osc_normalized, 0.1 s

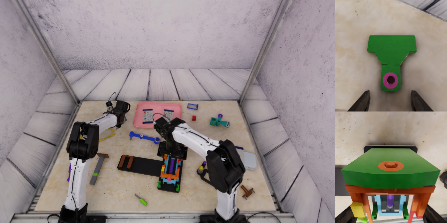R 269 -90 100, 0 -1 -100, -17 -99 1, 82. L 568 269 26, 56 43 -70, 58 -81 -3, 54. Camera -133 -67 892, 66 0 -75, 0 -100 0

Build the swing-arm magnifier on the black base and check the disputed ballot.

[0.000, 0.000, 0.000, 0.000, 0.000, 0.000, -0.76, -0.010, 0.005, -0.011, -0.003, 0.004, -0.002, -0.20]
